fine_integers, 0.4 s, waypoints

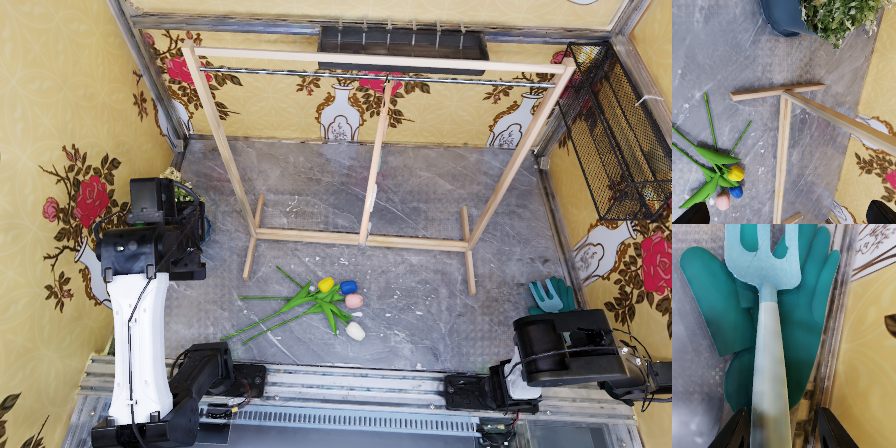R 112 -519 47, 62 -17 -77, 24 -89 40, 43. L 201 319 303, 54 -1 -84, 84 8 54, 92. Camera -175 40 981, 53 2 -85, 5 -100 1
11168,-51854,4716,26427,5211,8716,4334,20099,31900,30290,18153,19605,5251,9160

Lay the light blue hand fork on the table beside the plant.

11591,-51334,2797,26630,5162,9064,4291,20145,31925,30346,18106,19599,5293,9160
